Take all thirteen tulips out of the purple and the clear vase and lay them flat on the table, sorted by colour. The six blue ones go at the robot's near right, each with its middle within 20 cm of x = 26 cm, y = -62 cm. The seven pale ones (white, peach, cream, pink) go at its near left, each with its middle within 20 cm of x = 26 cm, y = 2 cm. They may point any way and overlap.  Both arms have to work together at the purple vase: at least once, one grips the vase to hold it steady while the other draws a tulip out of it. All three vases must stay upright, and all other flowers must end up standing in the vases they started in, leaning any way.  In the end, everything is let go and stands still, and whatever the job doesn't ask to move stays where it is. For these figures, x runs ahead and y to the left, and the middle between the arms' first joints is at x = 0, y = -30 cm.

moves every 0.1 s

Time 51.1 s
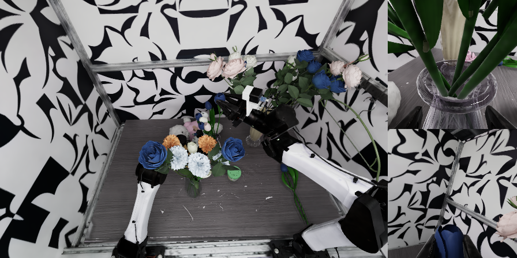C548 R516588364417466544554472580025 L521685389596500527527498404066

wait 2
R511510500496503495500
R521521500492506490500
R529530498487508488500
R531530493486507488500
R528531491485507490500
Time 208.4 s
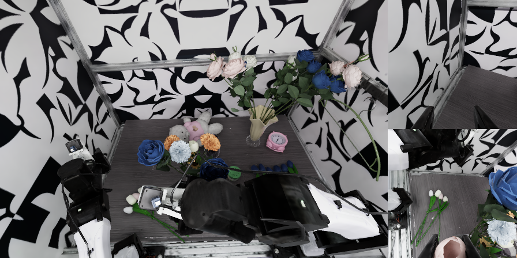C548 R478603289427554542519457588023 L403628337456521587589499545041

R466521512520504493500
R468527512515505495500
R469534512511506497500
R471536511508507500500
R476536512502508508500
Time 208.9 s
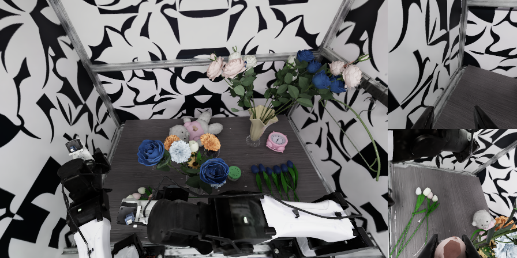C548 R468614292433553552518444581023 L403628337456521587589499545041

R480536513497508515500
R487534513491508521500
R491518516486508529500
R489505516484507532500
R485503515483506531500
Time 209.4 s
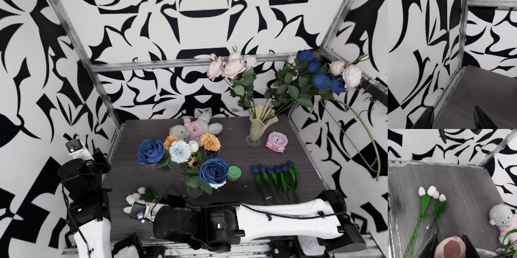C548 R463639298431550553531455584023 L403628337456521587589499545041

R482506512484504527500
R479514512485502521500
R477518513486501517500
R474523514487501513500
R471534515489500508500
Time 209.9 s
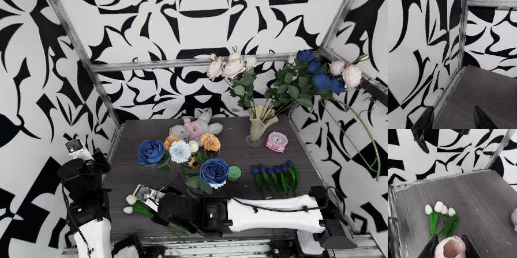C548 R457643304424543548541475588023 L403628337456521587589499545041

R470542514490499503500
R471547513490498499500
R472547513490498497500
R473541514490498498500
R473535515491498499500
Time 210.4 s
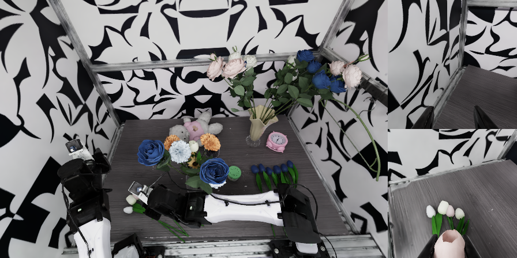C548 R446659311424548543540484590023 L403628337456521587589499545041

R475535514491498498500
R477539514491497496500
R479542512490497495500
R482546511490497493500
R485550511490497491500
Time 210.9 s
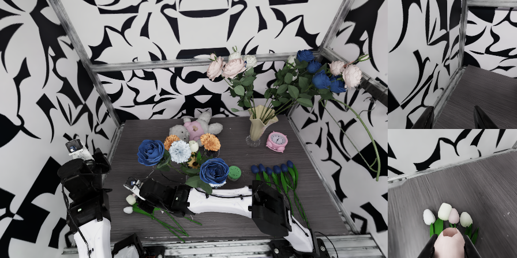C548 R436673318424555535537492593023 L403628337456521587589499545041

R488552509490496490500
R489554508491497490500
R491555507491497490500
R492552505493498491500
R495542502494498492500
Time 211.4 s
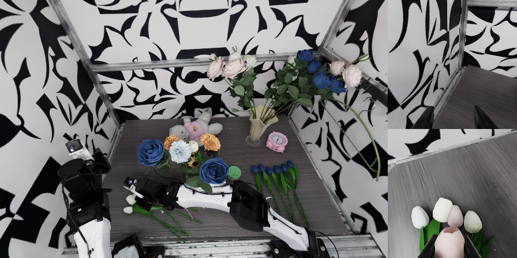C548 R430690322429564528533496594023 L403628337456521587589499545041

R497536501496499494500
R497530501497499496500
R497528501497500497500
R497527502498500497500
R498525502498500497500
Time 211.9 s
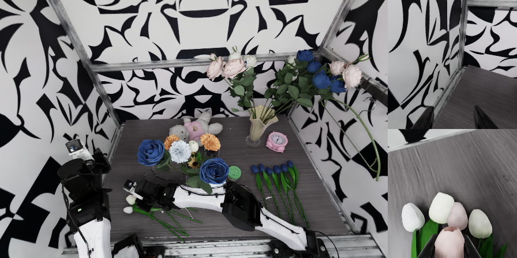C548 R428698322430567525532498595023 L403628337456521587589499545041

R498522502498500497500
R499520502499500497500
R499519502
R500521502499501497500
R500521502499501497500
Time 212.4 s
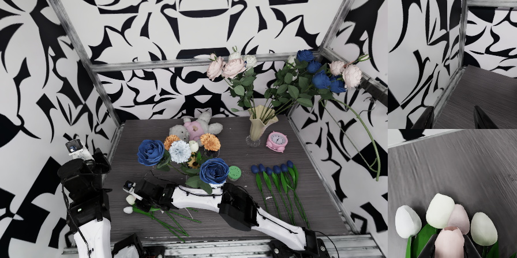C548 R427701323430567525532498595023 L403628337456521587589499545041

R502520501499501497520
R503517500499501497520
R503515500499500497512
R503515500
R503515500
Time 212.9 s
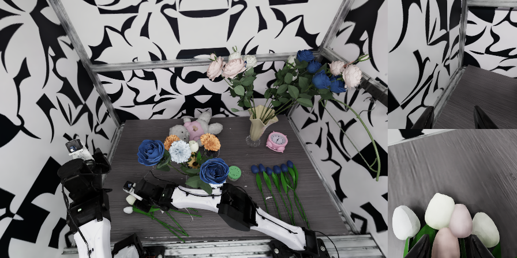C548 R427702323431568525532498595042 L403628337456521587589499545041

R503515500
R503513500
R502509500
R501503501
hold
